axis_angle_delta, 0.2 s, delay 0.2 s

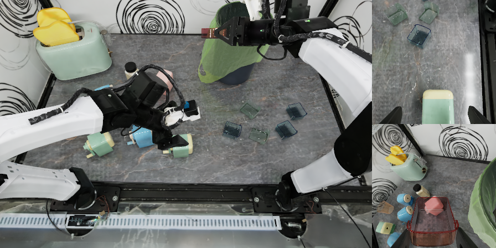R 397 -105 291, 50 76 -43, 57 -66 -50, 54. L 168 10 134, 8 -67 -74, -99 -10 -2, 77. Camera -129 -1 703, 49 0 -87, 1 -100 0

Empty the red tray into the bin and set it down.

right position: -2.9 3.4 -4.5; rotation: -0.45 -0.80 0.40 15.5; gripper: 5.0
left position: -0.5 0.6 0.9; rotation: 0.73 0.68 0.01 2.7; gripper: 7.8
